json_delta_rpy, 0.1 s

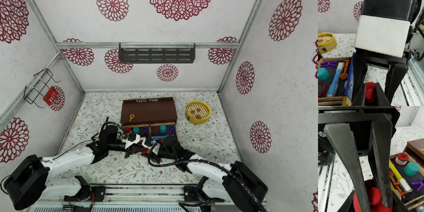R 178 -4 149, 25 89 -38, 97 -26 3, 44. L 178 0 178, 1 -96 -29, -100 -1 0, 14. Camera -139 -87 894, 64 1 -77, 0 -100 -1

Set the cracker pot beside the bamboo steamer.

{"right": {"position": {"x": -0.1, "y": -0.1, "z": -2.1}, "rotation": {"roll": 0.0, "pitch": 0.0, "yaw": -0.7}, "grip": 0.34}, "left": {"position": {"x": 0.3, "y": 0.0, "z": 2.6}, "rotation": {"roll": -0.1, "pitch": 0.0, "yaw": 0.7}, "grip": 0.00}}
